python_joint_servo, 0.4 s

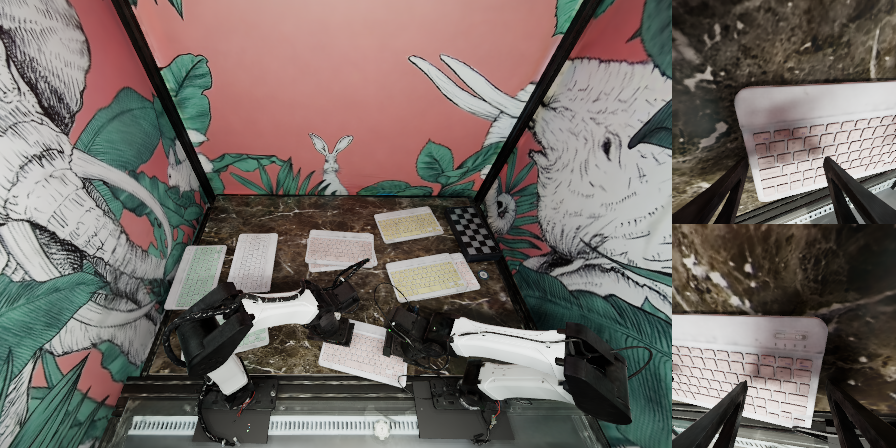R joints 61 68 29 -39 0 74, 98 -130 22, 10 18 -98, -24 -95 -20, 80. L joints -54 93 50 -39 8 -42, 138 53 21, -5 -20 -98, -23 -95 21, 78. Camera -132 60 869, 64 -1 -77, 0 -100 1
right.servo_j([1.060, 1.183, 0.511, -0.685, -0.003, 1.285])
right.gripper.move(0.080)
left.servo_j([-0.951, 1.625, 0.865, -0.676, 0.144, -0.742])
left.gripper.move(0.078)

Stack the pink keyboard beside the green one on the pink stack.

right.servo_j([1.064, 1.188, 0.567, -0.635, -0.041, 1.287])
left.servo_j([-0.968, 1.616, 0.909, -0.660, 0.197, -0.745])
